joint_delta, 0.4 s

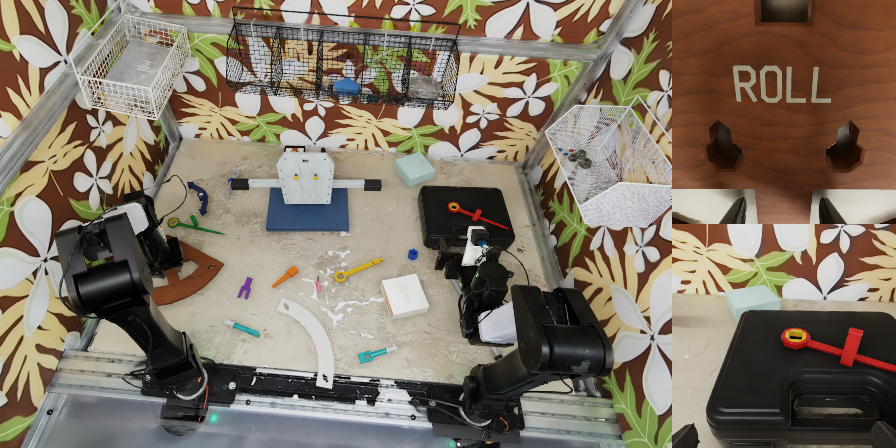R joints 0 88 9 68 -2 -2, 354 -288 101, 98 6 -20, 6 -100 2, 95. L joints 27 99 57 -48 0 -3, 253 434 16, 0 0 -100, 49 -87 0, 42. Camera -158 2 876, 57 2 -82, 8 -100 3

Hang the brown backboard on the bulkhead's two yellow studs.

L500501498505500501495
